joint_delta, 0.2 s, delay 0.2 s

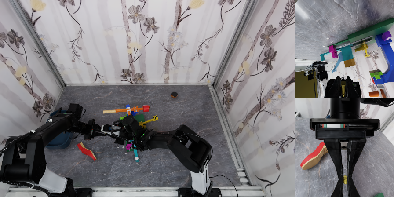R joints 53 109 59 26 -21 -26, 271 145 135, 23 89 -39, 96 -13 27, 5. L joints -1 89 53 -44 50 -85, 278 171 119, 7 -77 -64, 96 -11 24, 8. Camera -128 -65 903, 64 0 -77, 0 -100 0

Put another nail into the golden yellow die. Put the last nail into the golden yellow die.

R498501502499495497495 L500500500501499500513
